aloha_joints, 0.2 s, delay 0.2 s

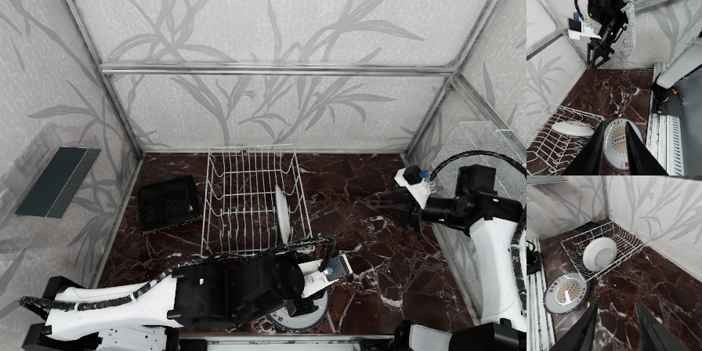R joints -18 71 75 -67 -56 -58, 283 -250 296, 49 72 -49, 82 -57 -1, 47. L joints -85 70 78 -36 -21 7, 90 -56 349, 43 -79 -45, -90 -33 -28, 28. Camera -117 65 882, 64 -1 -77, 0 -100 1
[-1.491, 1.224, 1.361, -0.634, -0.374, 0.125, 0.29, -0.315, 1.247, 1.312, -1.161, -0.985, -1.008, 0.50]

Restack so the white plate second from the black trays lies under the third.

[-1.729, 1.221, 1.197, -0.646, -0.660, 0.192, 0.29, -0.315, 1.247, 1.312, -1.161, -0.985, -1.008, 0.50]
